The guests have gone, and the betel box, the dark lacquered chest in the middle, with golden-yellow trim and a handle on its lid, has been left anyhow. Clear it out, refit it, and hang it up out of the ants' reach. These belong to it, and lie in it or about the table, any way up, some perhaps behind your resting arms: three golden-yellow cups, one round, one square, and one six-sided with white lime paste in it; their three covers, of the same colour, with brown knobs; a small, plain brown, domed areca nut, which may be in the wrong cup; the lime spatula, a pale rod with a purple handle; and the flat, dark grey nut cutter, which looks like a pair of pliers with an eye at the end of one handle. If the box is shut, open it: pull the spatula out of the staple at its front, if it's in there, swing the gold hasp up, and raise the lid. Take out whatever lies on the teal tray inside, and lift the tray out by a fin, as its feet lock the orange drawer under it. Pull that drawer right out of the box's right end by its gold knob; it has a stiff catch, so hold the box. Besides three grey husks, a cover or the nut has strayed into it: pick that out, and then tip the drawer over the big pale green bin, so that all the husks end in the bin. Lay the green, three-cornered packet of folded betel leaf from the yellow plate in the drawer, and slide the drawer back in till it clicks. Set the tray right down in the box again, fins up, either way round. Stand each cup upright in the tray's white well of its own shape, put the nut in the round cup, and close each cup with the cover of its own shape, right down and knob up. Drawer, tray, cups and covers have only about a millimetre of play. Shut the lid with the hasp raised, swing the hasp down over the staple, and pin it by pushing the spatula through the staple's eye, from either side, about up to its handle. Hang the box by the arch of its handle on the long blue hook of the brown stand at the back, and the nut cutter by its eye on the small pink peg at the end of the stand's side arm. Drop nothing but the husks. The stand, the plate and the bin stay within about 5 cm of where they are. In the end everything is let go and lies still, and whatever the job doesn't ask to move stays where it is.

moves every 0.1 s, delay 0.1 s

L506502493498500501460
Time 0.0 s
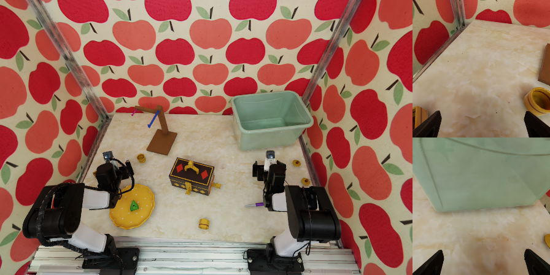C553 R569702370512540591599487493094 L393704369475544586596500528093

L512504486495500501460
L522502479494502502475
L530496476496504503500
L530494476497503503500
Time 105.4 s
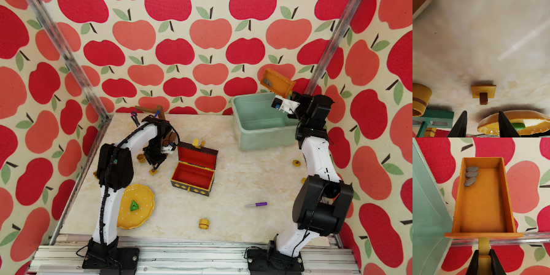C553 R587635408497509600515402509014 L434711367476594477570500428035

R501488498523503477490
R501483497524504476490
R501484496525504476490
R501486494525504476490
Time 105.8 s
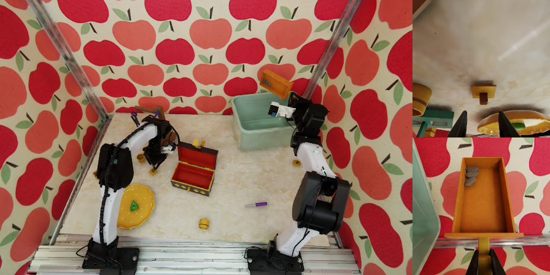C553 R586634409496492600495400492014 L434711367476594477570500428035

R500487493525504476490
R499487491525504476490
R498486489525504476490
R497487488525504476490
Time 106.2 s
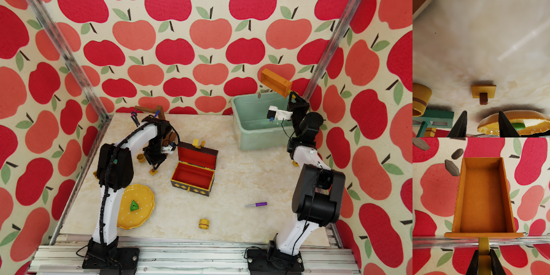C553 R586633409494473596474407473014 L434711367476594477570500428035

R498491489523504477490
R499496490521504478490
R502500491515504484490
R504499492511504489490
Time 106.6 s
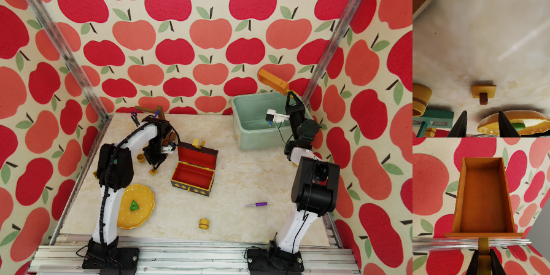C553 R584634410487460591458420458014 L434711367476594477570500428035

R505497493508504492490
R505497494506504494490
R506499496504504496490
R506499496503504497490
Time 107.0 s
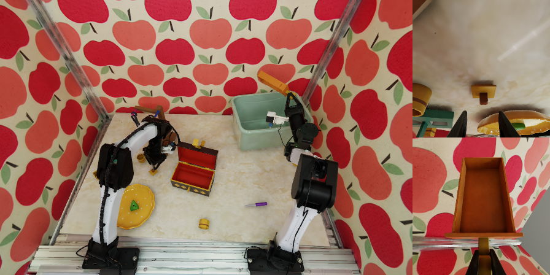C553 R584634409486457589453424455014 L434711367476594477570500428035

R506498496503503498490
R506497496503503499490
R506498496503503499490
R506498496503503499490
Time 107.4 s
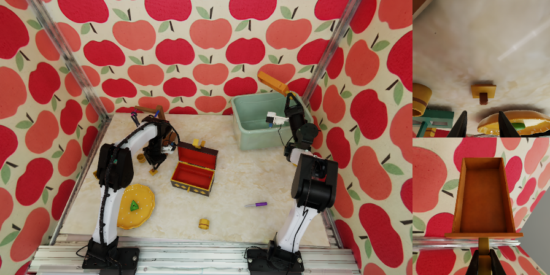C553 R584633409486456589452424455014 L434711367476594477570500428035

R506498497502503499490
R505500498
R503501499
R502502499
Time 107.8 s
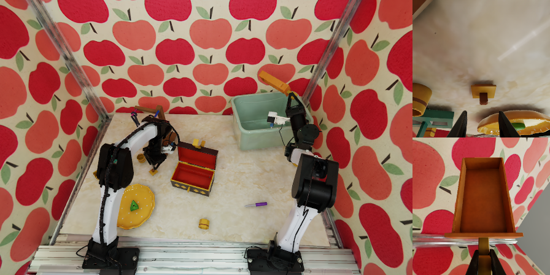C553 R585632408486454588451426454014 L434711367476594477570500428035

R502502500
R502503500
R501503500
R500503500
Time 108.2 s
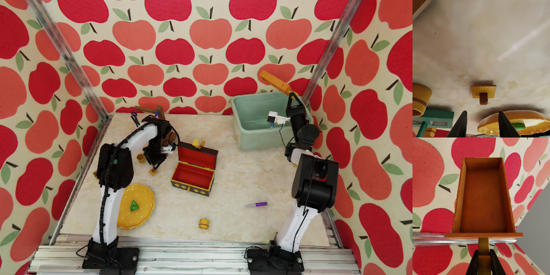C553 R586632408487454588450426454014 L434711367476594477570500428035

R500503500
hold
hold
hold
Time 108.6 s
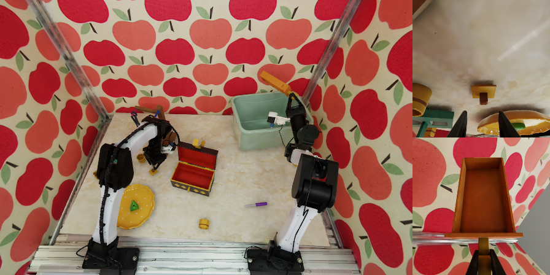C553 R586633408488455588450426455014 L434711367476594477570500428035

hold
R498507499493499504490 L501499498504495499508
R497514497487498507490 L502499496507489497508
R492514488481497511490 L499495486510482497505
R486502478480496513490 L498482482515477496500
R482491470480495515490 L498472481519474495500
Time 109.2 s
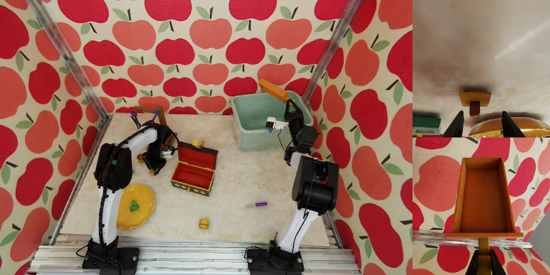C553 R585642407490468594456417467014 L433715361477594474575500434042

R481490469480495516490 L497471483521472495500
R481500471477494517490 L496476482520471495500
R480512474474494518490 L495482481518471495500
R479518474472493519490 L494486480518471495500
